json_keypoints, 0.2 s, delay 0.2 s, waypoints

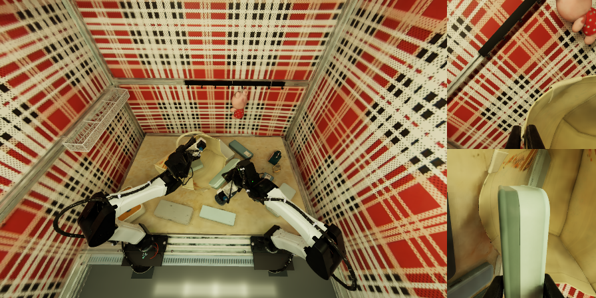R 261 -81 209, 51 59 -63, 35 52 78, 30. L 396 86 338, 99 -15 8, -5 -71 -71, 5. Camera -121 -65 895, 64 0 -77, 1 -100 1
{"right": {"points": [200.6, -151.7, 284.2, 252.7, -94.1, 189.3, 270.3, -67.6, 228.4]}, "left": {"points": [278.0, 103.0, 328.9, 395.7, 76.9, 329.2, 396.9, 94.2, 346.6]}}

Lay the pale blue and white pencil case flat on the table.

{"right": {"points": [230.2, -190.8, 303.2, 295.4, -134.3, 219.2, 304.2, -125.1, 234.7]}, "left": {"points": [276.9, 99.4, 323.8, 394.4, 72.8, 323.0, 396.0, 86.9, 337.1]}}
